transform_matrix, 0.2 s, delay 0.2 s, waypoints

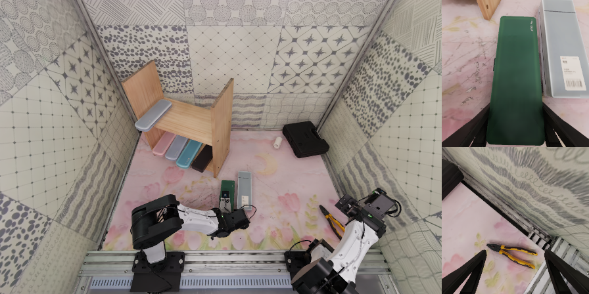R 152 -485 152, 41 -50 -76, -77 -64 0, 92. L 195 34 25, 62 -8 -78, -7 -100 4, 69. Camera -122 63 898, 63 -1 -78, 0 -100 1
right matrix: 0.489 -0.768 0.414 0.152 -0.583 -0.641 -0.499 -0.485 0.649 0.003 -0.761 0.152; gripper: 0.092
left matrix: 0.779 -0.070 0.623 0.195 -0.029 -0.997 -0.076 0.034 0.626 0.041 -0.779 0.025; gripper: 0.069

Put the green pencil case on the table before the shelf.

right matrix: 0.484 -0.771 0.413 0.152 -0.584 -0.637 -0.504 -0.485 0.652 0.003 -0.758 0.152
left matrix: 0.765 -0.063 0.641 0.197 -0.030 -0.998 -0.063 0.045 0.644 0.029 -0.765 0.023; gripper: 0.053
